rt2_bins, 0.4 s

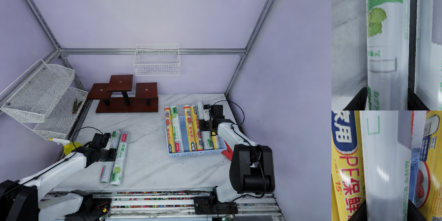R 402 -308 92, 55 6 -83, 8 -100 -1, 47. L 247 254 26, 35 0 -94, -1 -100 -1, 57. Camera -50 -61 793, 63 -1 -78, -2 -100 0

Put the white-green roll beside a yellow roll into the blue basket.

0 128 128 128 128 128 128 244 127 128 127 128 129 128 91
